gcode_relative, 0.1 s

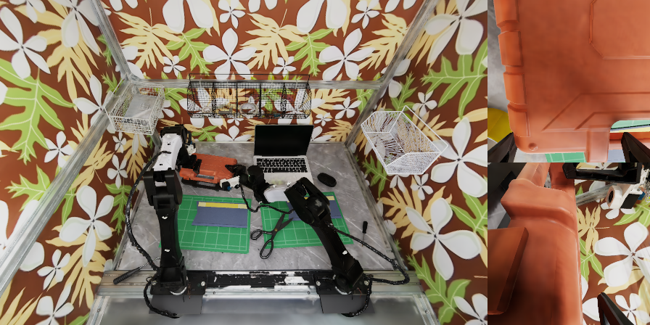R 473 144 81, 58 80 -16, 35 -7 93, 49. L 456 329 104, -1 -3 -100, -17 -99 3, 94. Camera -115 68 878, 63 -1 -78, 0 -100 1

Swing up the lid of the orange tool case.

T1 G91 G1 X0.3 Y0.0 Z0.1 A0.0 B0.0 C0.0 S48.3
T2 G91 G1 X-0.3 Y-0.2 Z0.5 A-0.1 B-0.3 C-0.1 S94.2
